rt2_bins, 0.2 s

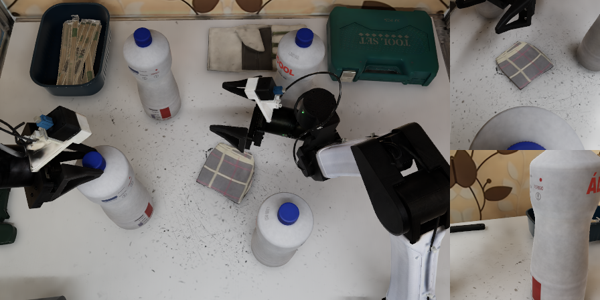R 399 8 146, 24 97 4, 97 -24 -2, 90. L 230 205 281, 29 -72 -63, -92 -39 2, 30. Camera -1 -2 854, 40 1 -92, 0 -100 -1

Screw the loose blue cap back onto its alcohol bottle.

0 128 128 128 128 128 128 0 124 122 129 128 128 131 218
